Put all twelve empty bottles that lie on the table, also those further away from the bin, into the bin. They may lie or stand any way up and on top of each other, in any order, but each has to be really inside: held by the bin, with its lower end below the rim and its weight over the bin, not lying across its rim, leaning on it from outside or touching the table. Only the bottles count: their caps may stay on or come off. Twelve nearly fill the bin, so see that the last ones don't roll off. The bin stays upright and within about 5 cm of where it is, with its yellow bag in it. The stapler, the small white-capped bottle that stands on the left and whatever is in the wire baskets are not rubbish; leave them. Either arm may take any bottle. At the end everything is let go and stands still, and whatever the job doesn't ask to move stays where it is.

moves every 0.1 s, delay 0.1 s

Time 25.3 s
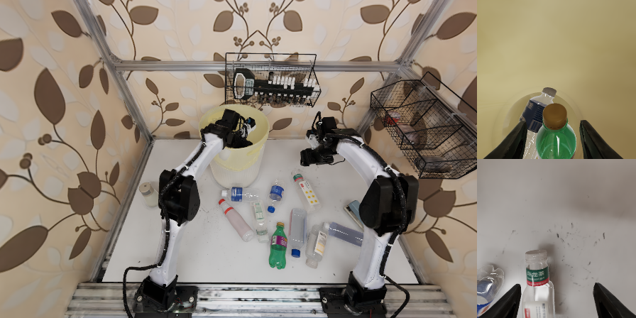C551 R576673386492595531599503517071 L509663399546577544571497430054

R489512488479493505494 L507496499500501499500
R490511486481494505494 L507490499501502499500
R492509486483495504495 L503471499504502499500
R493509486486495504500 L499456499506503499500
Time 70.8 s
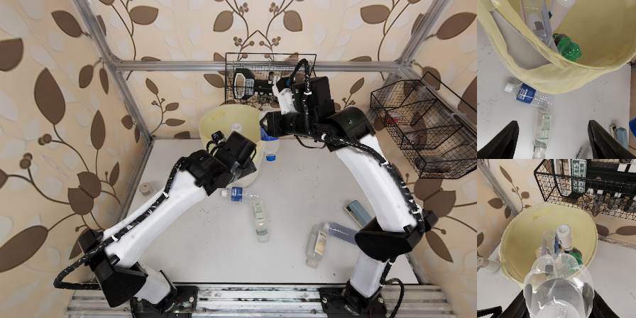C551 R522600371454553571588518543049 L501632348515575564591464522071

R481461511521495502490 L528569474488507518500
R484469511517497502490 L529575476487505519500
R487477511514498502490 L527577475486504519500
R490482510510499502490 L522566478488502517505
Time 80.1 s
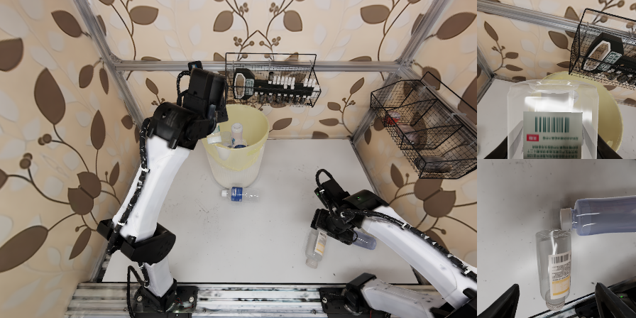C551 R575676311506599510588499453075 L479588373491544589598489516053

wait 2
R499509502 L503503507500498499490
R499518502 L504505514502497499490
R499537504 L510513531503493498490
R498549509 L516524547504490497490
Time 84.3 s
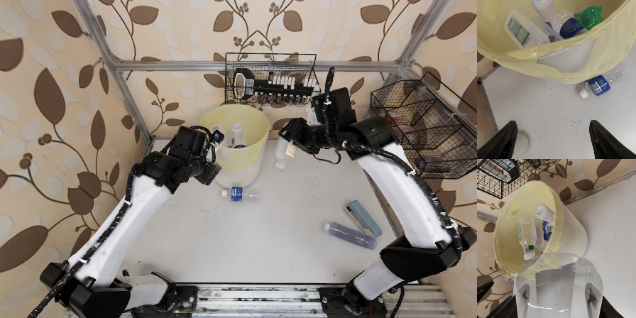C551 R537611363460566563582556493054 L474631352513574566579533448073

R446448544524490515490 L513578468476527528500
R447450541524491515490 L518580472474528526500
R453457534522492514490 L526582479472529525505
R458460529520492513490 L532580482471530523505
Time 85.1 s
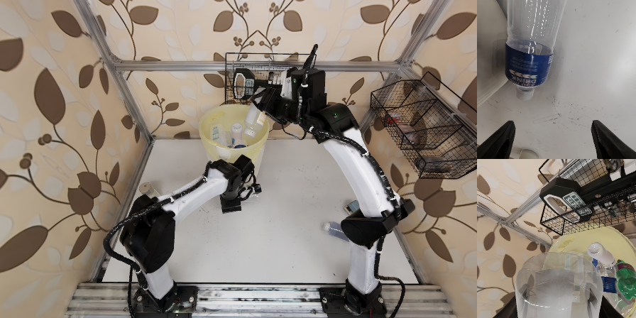C551 R514594384443535574569570520054 L493677344494597523515524404078

R486483503508496505490 L550497519498515509500
R488486502506496504490 L538496512500511510500
R488487503506496504490 L521500502499508511505
R488487503506496504490 L513502500499505510505
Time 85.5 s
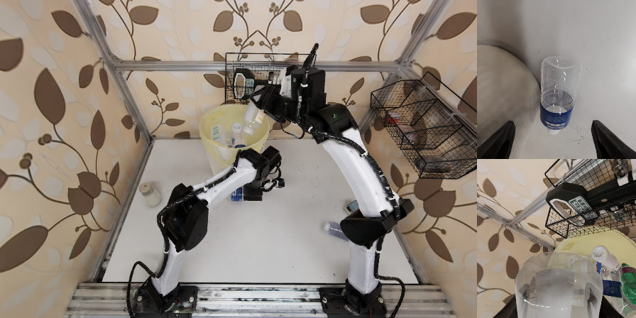C551 R513592385442532575568570522054 L512674354495595530499530404079

R489489502505497503490 L503508494496503509500
R493492501504498502490 L497511492495502508500
R496494500503499501490 L495513490494501507500
R500496500 L496513490494501506500
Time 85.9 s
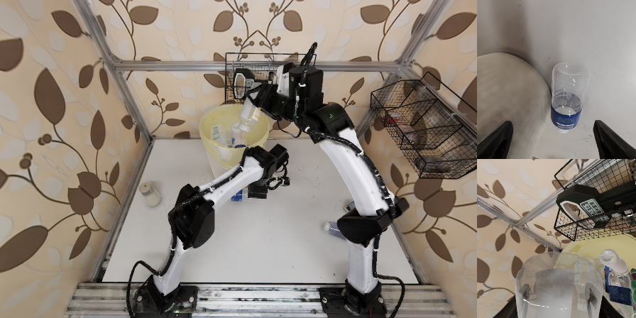C551 R511590385439528575565571526054 L515672356492594533495533406082

L498513491494501505500
L499513491494501504500
R501502500 L499512492495501503500
R501502500 L500507493496501502500
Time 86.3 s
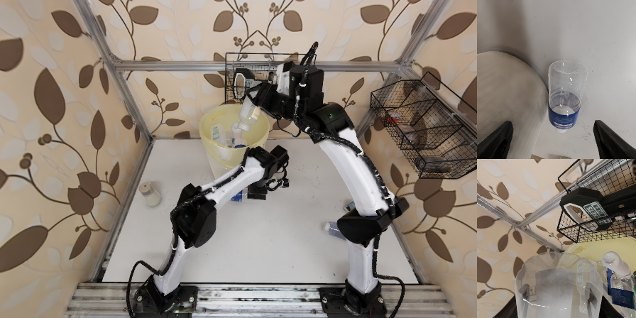C551 R510589385439526575564571528054 L514674355489595531493530405082

L501503496
L501502497
R501502500
hold
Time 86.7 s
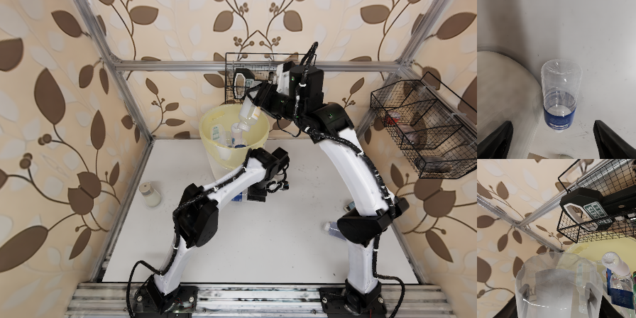C551 R510589385439526575565571528054 L514675354487595529492528404082

hold
R502499499
R502498499
R502497499
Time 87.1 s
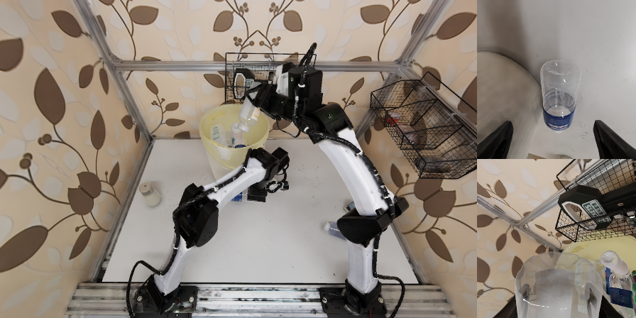C551 R510590386439527574565571527054 L514675354487595528492527404082

R502496499
R502496498
R502496499
R502496499
R501496498
R501496498
R501496498
R501496498
R501496498
R497500503502499500490 L500508502
R494503508503499499490 L501517503
R484513520506498497490 L500537506
R475524531509497496490 L498552508
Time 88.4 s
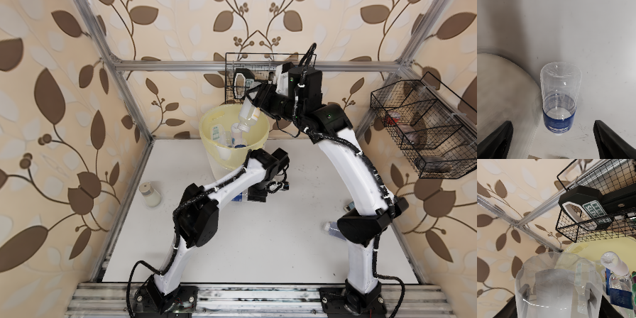C551 R510590386439526575565570529054 L514677354488595528492528404082

R464545541508495492490 L498556511
R456566545506494489490 L499552514
R455582537500493485490 L500535514502500498500
R458585526497492484490 L499522513503499497500
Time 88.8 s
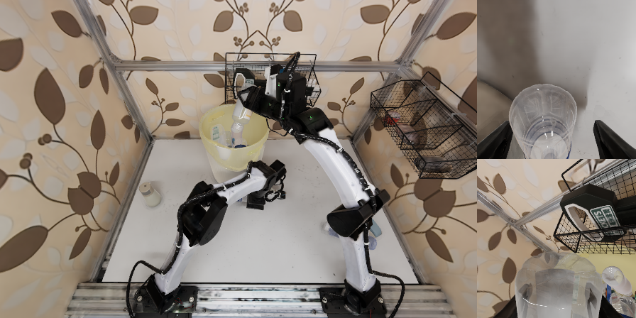C551 R503599396438524575568563536054 L514693354486595526490525404082

R468578513494492484490 L500512510502499498460
R476572506492493485490 L499509507501499499460
R485565502490494487490 L497507505500499500471
R490564500489495487490 L496508505500499500478
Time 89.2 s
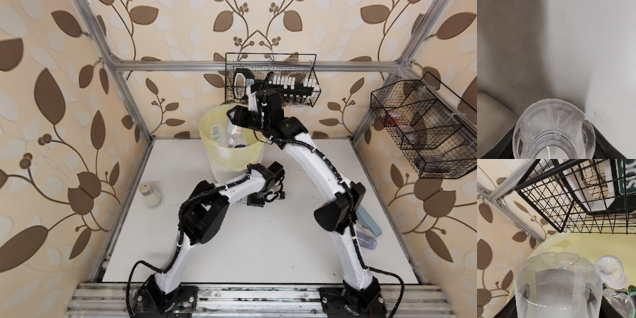C551 R495619399438537570575554538054 L514696356488595528491527404058

R493556499489496489490 L496507505500499500478
R494550499490496491490 L496507504500499500478
R494544500491497493522 L497498502
R493539500492497495522 L497490499
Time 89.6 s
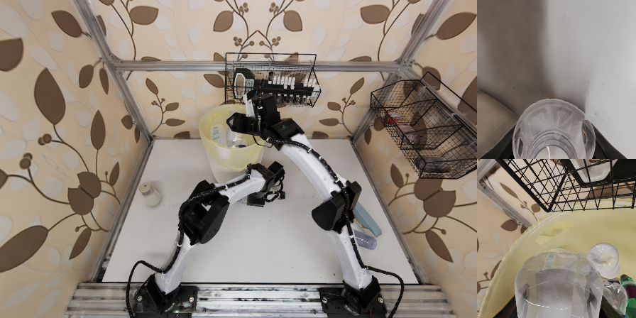C551 R494626399440544566578551537054 L515696356488595529490528404058

R493534501493498496518 L497478495
R493532502494498496500 L497467491
R493523503496499498500 L490455482503498498490
R493514504499499501500 L482445474505497496490
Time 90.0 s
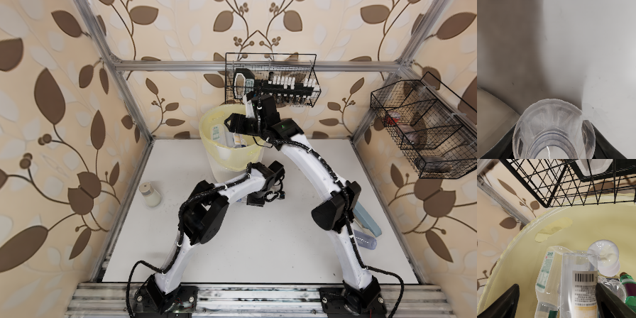C551 R494627398440546565578550537075 L514694355487595527490526404058

R493491504503501506500 L471440467508495493490
R493469503507503511500 L464442466511494491490
R507449494505506514500 L461444472513492489490
R521435484502510515500 L463444479514491487490
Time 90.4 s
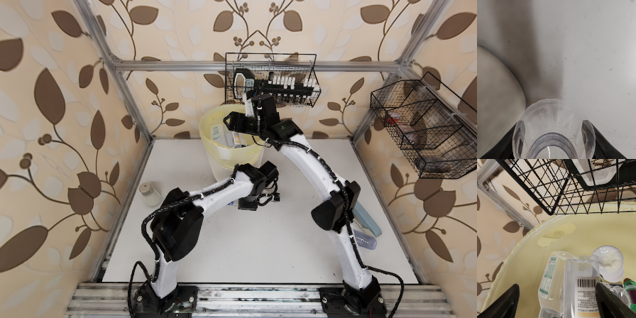C551 R493624400438541567576552538075 L504679343491595531493530405058

R544444471493514514500 L468436492515489484490
R561462464484518511500 L470431498515487483490
R571498461474520507500 L471429505514485483490
R575525465468522505500 L471430505511485484490
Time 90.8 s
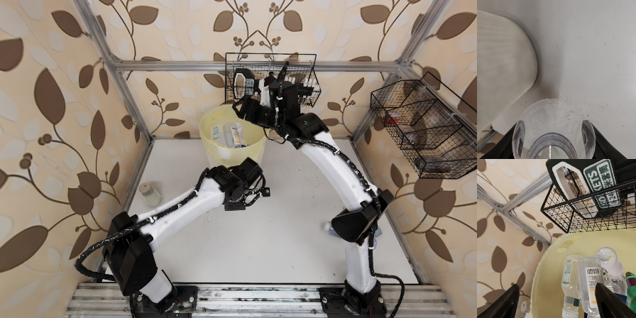C551 R505603388441534573572563529075 L495661339502590544507543410058

R574554465462523503500 L475428508511485483490
R571566463460524502500 L477425511512485482490
R568570460461524502500 L478425513512485481490
R567566457463525503500 L479426516513485481490
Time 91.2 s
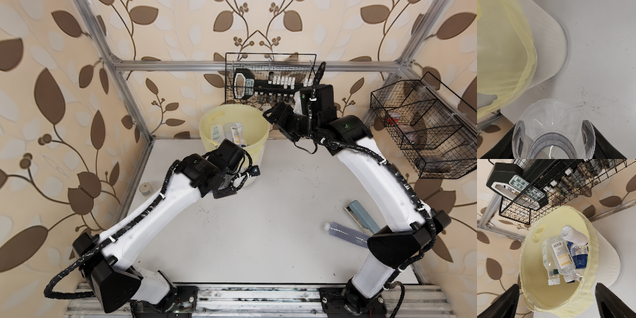C551 R527607378453550573571570498075 L489643343507584553523550417058

R567565455464527504500 L481429521513484481490
R566563454466528504500 L483432525514484480490
R565565452466529504500 L485436531514483480490
R564566451467530503500 L487442537514483480490
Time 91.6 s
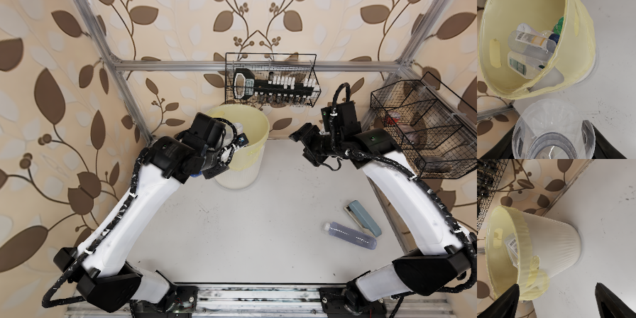C551 R550624363469571563561566456075 L482618351513572568547556432058

R563566449467531503500 L490446542515483479490
R561565448468532503500 L492445545516483478490
R560564446468533504500 L493444545518484478490
R558563444469534504500 L494442545520485477490
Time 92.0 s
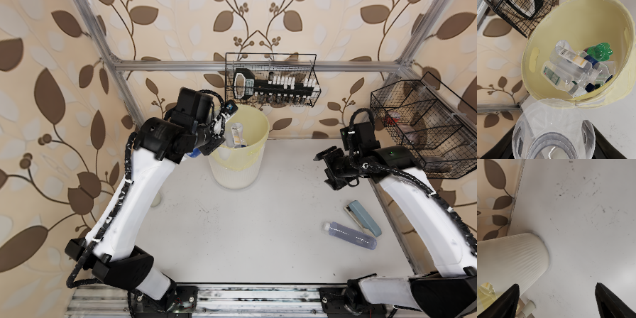C551 R571640349483585549540552424075 L479604365512561579567554448058

R556561442469536504500 L494449538519487480490
R553560440470536504500 L494453533518489481490
R551558440470537504500 L495460525515491485490
R549557438471538504500 L495465519513493487490
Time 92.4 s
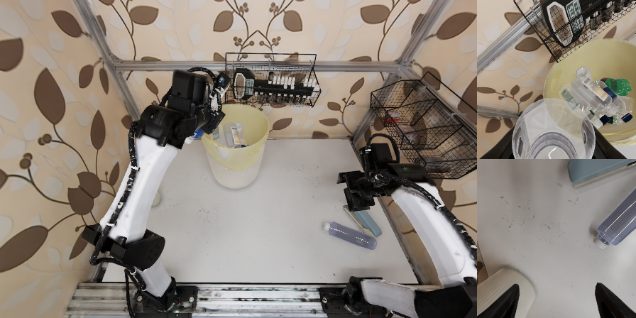C551 R588654336493594534511534407075 L479594375512549587579549462058

R542551443473535503500 L496472511511495490490
R535545446475532503500 L496478506509496493490
R525534456480525502500 L496481504507497494490
R517528463482520501500 L495484502506497495490
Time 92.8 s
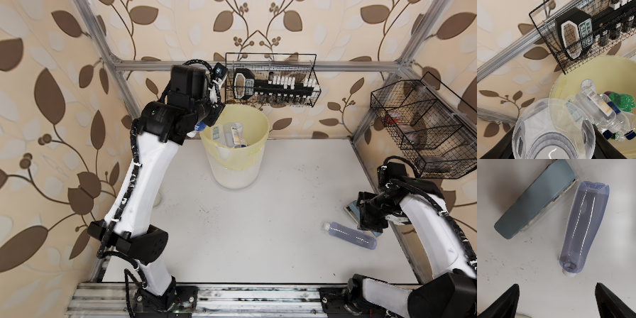C551 R605669321499599514471513405075 L479590380512542590583545468058

R508519473486512501500 L495484502506497496490
R503514479488507501500 L495484502506497496490
R500511483490504501500 L496486501505498497490
R499511483490504502500 L496489500504498498490
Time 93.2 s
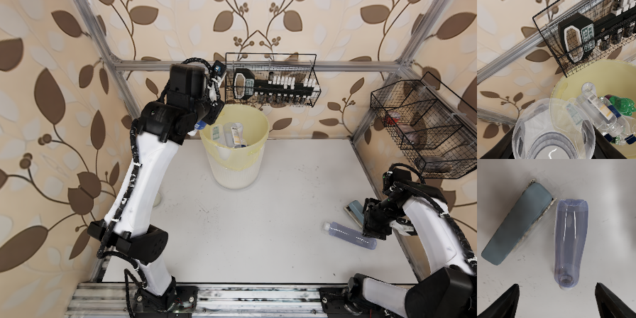C551 R608672317500600510461509408075 L479588381512540591585544470058

R499511483490503502500 L496491499503499498490
R498511483489503502500 L497493498
R498510484490502502500 L498495497
R498507488492502501500 L499497496
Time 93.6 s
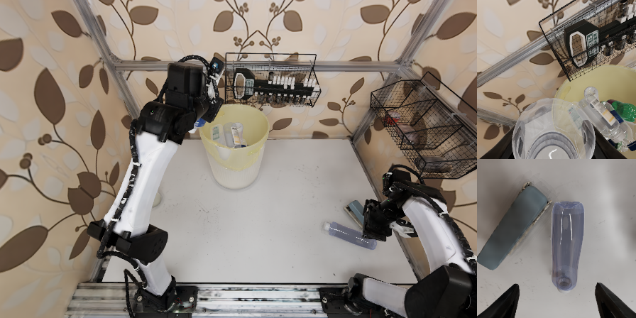C551 R608674316499600506459505409075 L478587382511537592586543472058

R498504492495501501500 L500498496
R499501496 L500499497
R499500498
L501503500
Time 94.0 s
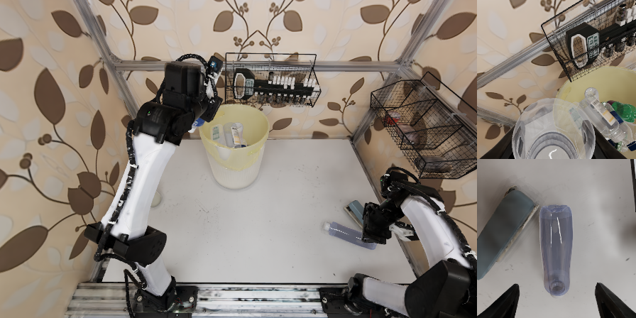C551 R608675313499600501458500409075 L477585380511536593586543473058

L502503501
L502503500
L501501500
hold
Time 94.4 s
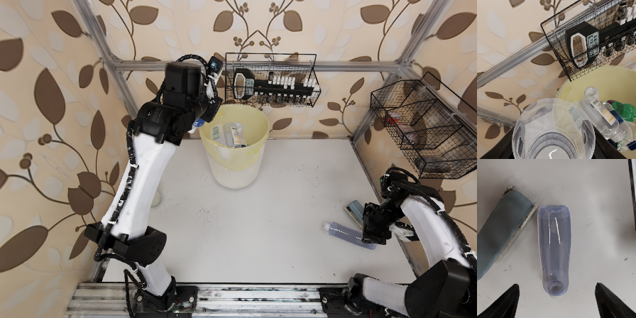C551 R608675313498600500458499409075 L477586381511536592586543473058

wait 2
R497505503500500498500 L506499503500501497490
R494511505499500496500 L511498507500502494490
R488526508497500492500 L525502515498504487490
R485538512496500489500 L538510524495506481490
R489546512498501489500 L549535530487507478490
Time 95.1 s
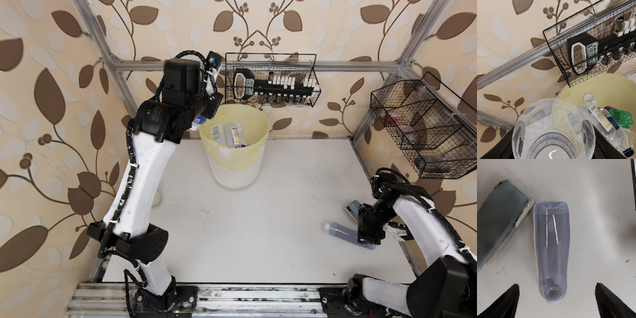C551 R604680313502600496460497408075 L479582382514533593589537473058

R496548513501503491500 L554556531481508478490
R503542512504504493500 L552570526476506480490
R505536513506503495500 L547573522475505481490
R505524513506502497500 L544572518475503482490
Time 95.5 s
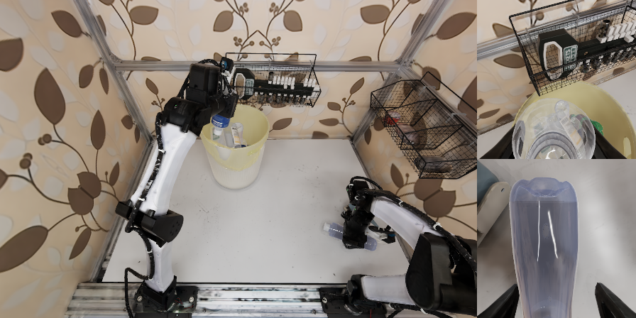C551 R602693313509599490459494409075 L492594391525541588592517465058

R504515512506501498500 L541571516475502484490
R503508510505500498460 L539572515476502486490
R502506506503500499460 L537573513476502487490
R502505503502500499470 L531564509479501489490
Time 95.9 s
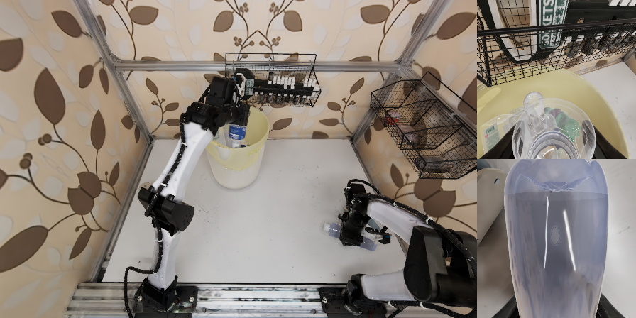C551 R602699315510599493458498409049 L504615398535555576593491463058

R502505503502500499483 L528561507480501491490
R501504503502500499484 L524564505481501495490
R501504503502500499484 L519556503484501498490
R499494500 L512535499489501499524
